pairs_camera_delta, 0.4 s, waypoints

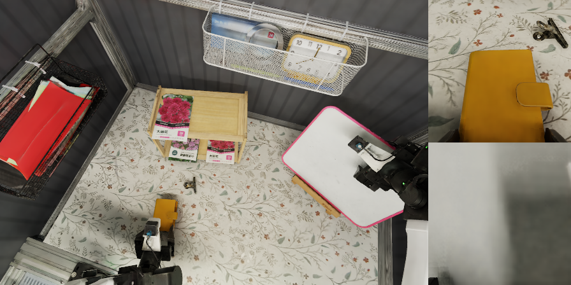R 451 40 585, 25 -30 92, 54 -75 -39, 90. L -177 287 700, 5 -50 86, 100 8 -1, 67. Camera 807, 0 -42 -91

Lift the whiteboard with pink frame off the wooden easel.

L: position x=+2 y=+2 z=+1 rotation rx=-1.5 ry=+0.6 rz=+0.3 grip=-7
